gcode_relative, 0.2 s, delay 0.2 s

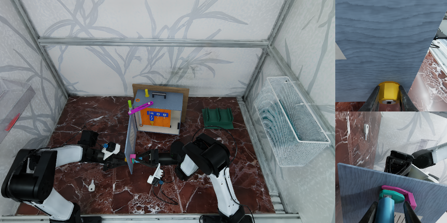R 244 67 115, -3 100 0, -25 -1 97, 34. L 243 122 111, 0 -96 -29, -100 0 -1, 27. Camera -151 -43 902, 65 -2 -76, -1 -100 2

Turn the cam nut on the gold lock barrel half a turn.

T1 G91 G1 X0.0 Y0.2 Z0.5 A0.1 B0.0 C0.2 S35.1
T2 G91 G1 X0.0 Y0.0 Z0.0 A0.0 B0.0 C0.0 S0.0
